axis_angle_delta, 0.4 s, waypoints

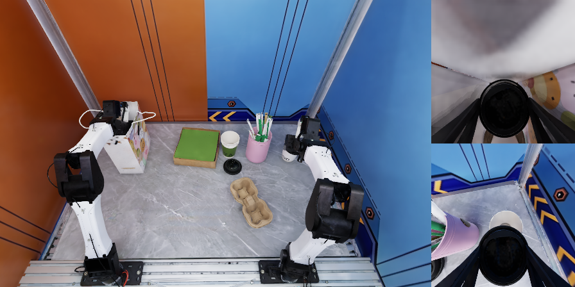R 451 -403 169, 69 -17 -71, -23 -97 1, 68. L 570 348 143, 65 1 -76, 2 -100 0, 76. Camera -137 -47 858, 65 -1 -76, -1 -100 0

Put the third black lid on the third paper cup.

right position: 0.6 -0.2 -0.5; rotation: -0.04 -0.44 0.90 1.0; gripper: 6.2
left position: -0.3 0.0 2.2; rotation: -0.10 1.00 0.02 0.6; gripper: 7.5
